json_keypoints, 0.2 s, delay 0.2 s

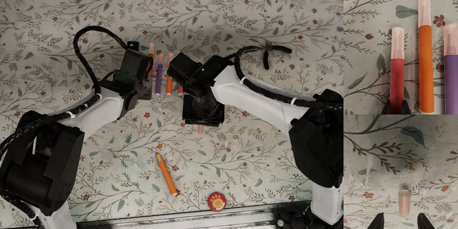R 273 -46 43, -10 4 -99, -18 -98 -2, 36. L 413 119 17, 52 -8 -85, -15 -99 0, 14. Camera 50 46 849, 30 -2 -96, -9 -100 -1
{"right": {"points": [285.5, -50.0, 161.8, 278.0, -18.2, 43.0, 268.1, -73.3, 42.1]}, "left": {"points": [351.3, 128.3, 119.8, 410.6, 102.2, 17.4, 415.8, 135.7, 17.5]}}

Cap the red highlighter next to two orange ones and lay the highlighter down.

{"right": {"points": [282.2, -52.7, 161.6, 271.5, -23.3, 42.5, 261.7, -78.0, 42.8]}, "left": {"points": [351.3, 128.4, 119.7, 411.8, 109.1, 17.4, 414.8, 128.9, 17.4]}}
